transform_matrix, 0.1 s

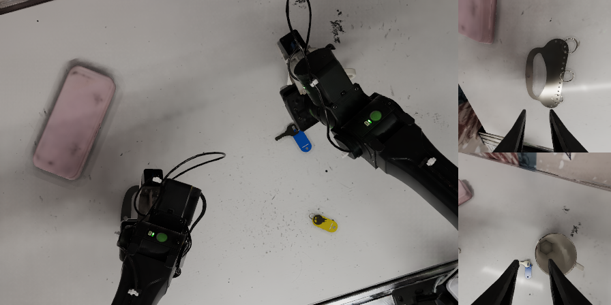R 415 -134 158, 54 15 -83, 28 -96 1, 46. L 253 190 74, 19 26 -95, -26 -92 -30, 35. Camera 189 55 1197, 14 -4 -99, -29 -96 0
right matrix: 0.792 0.280 0.543 0.415 0.235 -0.960 0.152 -0.134 0.564 0.007 -0.826 0.158; gripper: 0.046
left matrix: 0.946 -0.265 0.188 0.253 -0.308 -0.916 0.257 0.190 0.105 -0.301 -0.948 0.074; gripper: 0.035

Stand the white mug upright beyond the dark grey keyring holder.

left matrix: 0.954 -0.288 0.088 0.238 -0.301 -0.906 0.296 0.189 -0.006 -0.309 -0.951 0.074; gripper: 0.034
